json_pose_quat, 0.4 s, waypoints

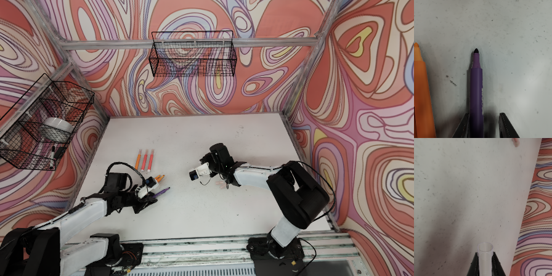R 351 -34 79, 58 54 -61, 55 29 78, 13. L 209 192 20, 31 -58 -75, -85 -52 5, 28. Camera -86 -45 792, 63 -2 -78, -4 -100 -1
{"right": {"position": [0.351, -0.034, 0.079], "rotation": [0.143, 0.425, 0.791, 0.415], "gripper": 0.013}, "left": {"position": [0.209, 0.192, 0.020], "rotation": [0.193, 0.820, -0.450, 0.296], "gripper": 0.028}}

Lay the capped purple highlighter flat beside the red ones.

{"right": {"position": [0.352, -0.034, 0.080], "rotation": [0.143, 0.426, 0.790, 0.417], "gripper": 0.000}, "left": {"position": [0.218, 0.193, 0.012], "rotation": [0.178, 0.823, -0.447, 0.304], "gripper": 0.027}}
